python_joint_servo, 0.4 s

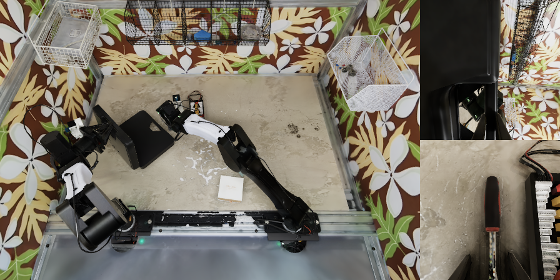R joints 50 154 132 -35 27 34, 455 133 14, 65 8 -76, 13 -99 0, 42. L joints 42 63 28 11 71 -66, 296 354 213, 85 -51 -14, 10 -11 99, 13. Camera -170 -22 928, 49 2 -87, 1 -100 -2
right.servo_j([0.873, 2.680, 2.306, -0.619, 0.467, 0.601])
right.gripper.move(0.042)
left.servo_j([0.726, 1.094, 0.496, 0.198, 1.231, -1.146])
left.gripper.move(0.013)

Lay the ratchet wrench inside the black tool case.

right.servo_j([0.873, 2.691, 2.318, -0.643, 0.459, 0.608])
right.gripper.move(0.026)
left.servo_j([0.722, 1.089, 0.489, 0.175, 1.246, -1.140])
left.gripper.move(0.000)
